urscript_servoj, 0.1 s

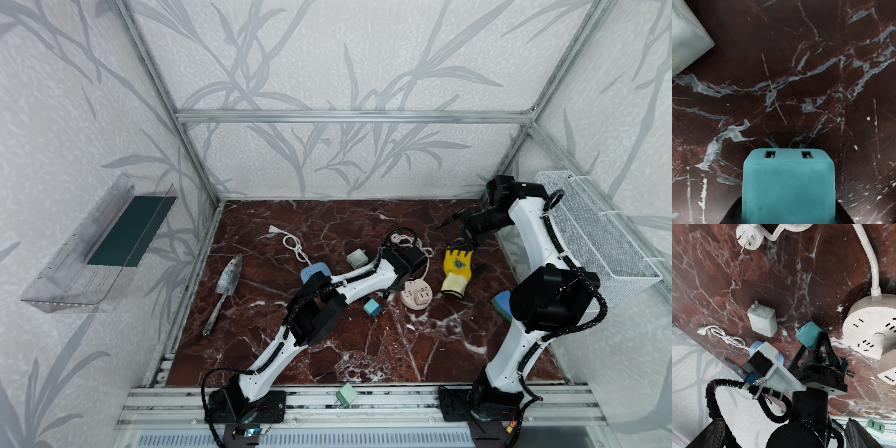R joints -8 113 113 -86 -39 46, 393 -252 215, 14 60 -79, -75 -45 -48, 65. L joints -54 138 115 -54 -18 -52, 342 -86 28, 37 2 -93, -1 -100 -3, 40. Camera -80 77 864, 63 -1 -78, -1 -100 1
servoj([-0.1313, 1.9740, 1.9690, -1.4966, -0.6750, 0.8001]) # right
rq_move(77) # right
servoj([-0.9491, 2.4007, 2.0140, -0.9468, -0.3167, -0.9003]) # left
rq_move(146) # left

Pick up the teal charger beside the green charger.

rq_move(74) # right
servoj([-0.9675, 2.2942, 1.9690, -0.9444, -0.3718, -0.8656]) # left
rq_move(183) # left
